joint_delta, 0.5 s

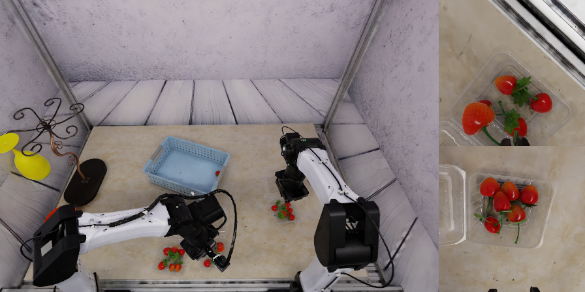R joints 5 93 78 -76 -1 77, 283 -285 137, -1 1 -100, -96 -29 1, 20. L joints -64 98 70 -48 11 73, 130 -32 87, -7 -30 -95, -67 72 -18, 3. Camera -131 -67 874, 66 0 -75, 0 -100 -1

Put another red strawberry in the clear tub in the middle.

R500500500500500500501 L498551436628498490497
